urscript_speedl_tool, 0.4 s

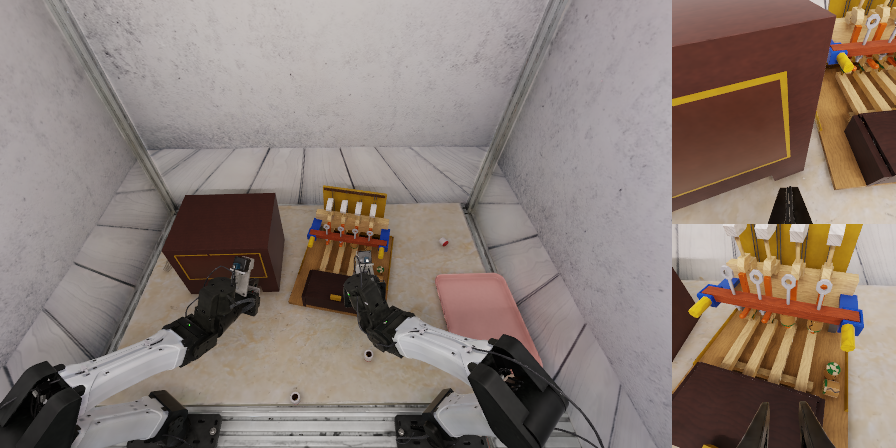R 59 728 463, -8 45 89, 100 2 9, 22. L -225 737 451, 24 46 86, 96 3 -29, 0. Camera 881, -1 74 67, 100 1 0

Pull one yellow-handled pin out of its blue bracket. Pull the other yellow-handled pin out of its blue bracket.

speedl(in_tool([0.000, 0.063, 0.031, -0.29, -0.09, 0.10]), a=5) # right
rq_move(171) # right
speedl(in_tool([0.026, 0.081, 0.084, -0.09, -0.09, 0.03]), a=5) # left
rq_move(214) # left
